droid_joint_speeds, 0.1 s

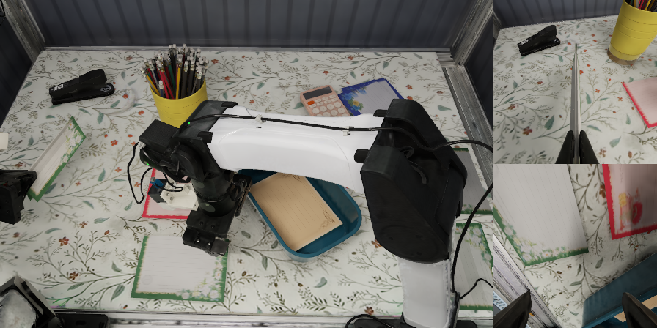R joints 62 112 90 -70 1 -10, 164 15 97, -2 -3 -100, 96 -29 0, 88. L joints 45 45 24 -28 48 40, 234 359 143, 83 -23 -50, -26 -97 1, 4. Camera -129 -41 704, 57 3 -82, 2 -100 -2

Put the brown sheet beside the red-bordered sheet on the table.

[-0.37, -0.29, -0.38, 0.07, 0.02, 0.26, 0.00, 0.00, 0.00, 0.00, 0.00, 0.00, 0.00, 1.00]
